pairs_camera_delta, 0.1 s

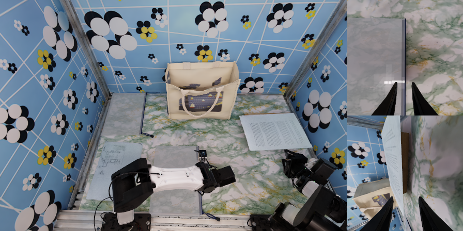R 521 190 868, -2 -39 92, 4 92 39, 49. L 122 270 826, 5 18 98, 100 0 -5, 28. Camera 893, -4 -61 -79

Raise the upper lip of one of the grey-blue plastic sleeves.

R: position x=+3 y=-15 z=+12 rotation rx=+0.9 ry=+0.5 rz=+0.2 grip=-1 | L: position x=+2 y=+21 z=+24 rotation rx=+0.0 ry=+0.1 rz=+0.0 grip=-1
